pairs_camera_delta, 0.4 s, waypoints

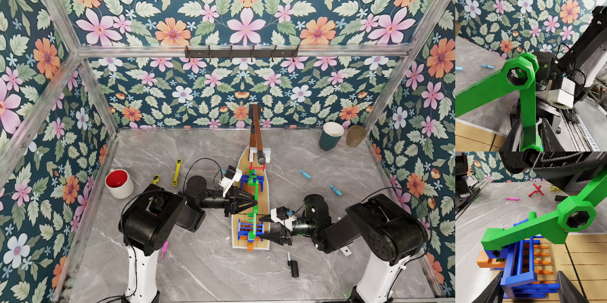R 118 254 876, -96 12 24, 6 -77 63, 55. L 80 156 839, 100 3 -4, -4 37 -93, 24. Camera 900, 0 -63 -78

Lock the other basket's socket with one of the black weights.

R: position x=+0 y=+0 z=+0 grip=-11 | L: position x=+0 y=-4 z=-2 rotation rx=+0.4 ry=+0.4 rz=+0.2 grip=+1
